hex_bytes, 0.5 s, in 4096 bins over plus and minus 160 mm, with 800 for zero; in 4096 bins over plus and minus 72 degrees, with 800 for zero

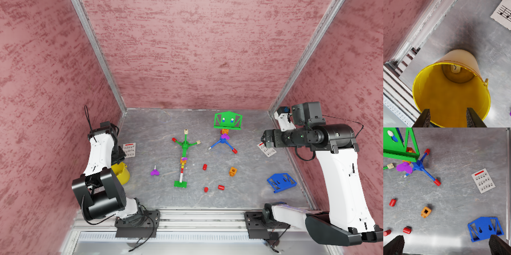R 354 511 363, -4 84 54, 100 -1 8, 92. L -366 710 333, -26 96 -6, 71 23 67, 39. Camera 863, 2 78 63, 100 -3 0

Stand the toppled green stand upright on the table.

800800800800800800000694B246C9778881904910
